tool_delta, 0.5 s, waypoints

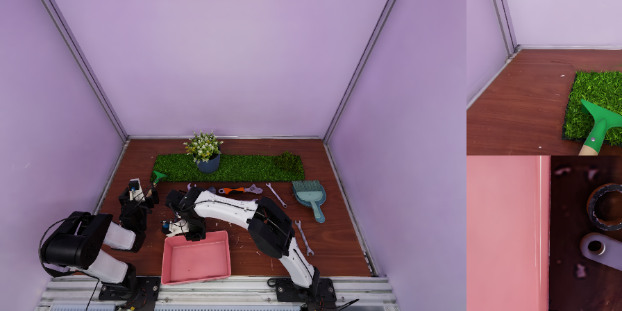R -145 813 295, -8 99 -10, -11 10 99, 3. L -396 772 479, -28 14 95, 96 12 26, 93. Camera 886, -1 76 65, 100 1 0

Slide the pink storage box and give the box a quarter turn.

R338530482498503535497 L500500500500500500500
